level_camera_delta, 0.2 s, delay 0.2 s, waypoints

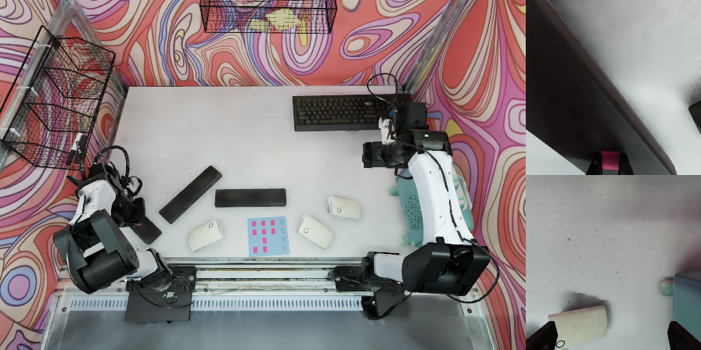R 319 736 435, 0 92 40, 100 0 0, 80. L -398 903 309, 2 100 -2, 97 -1 25, 11. Camera 945, -1 89 46, 100 1 0

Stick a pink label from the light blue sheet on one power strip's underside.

R500500499500501502499 L500500500501500501513
